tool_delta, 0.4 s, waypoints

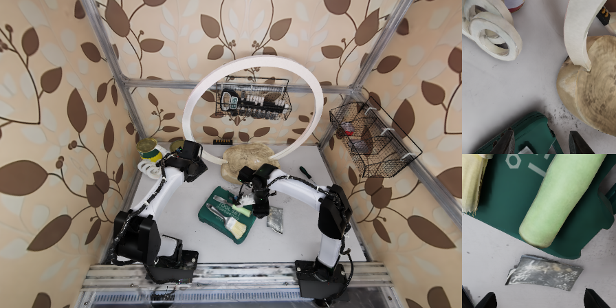R 159 794 372, 9 99 -6, 2 6 100, 71. L -118 711 515, 13 83 54, 76 -44 48, 44. Camera 909, 3 75 66, 100 -4 0

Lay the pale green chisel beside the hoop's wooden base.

R567515494495511553482 L500500500500500500501
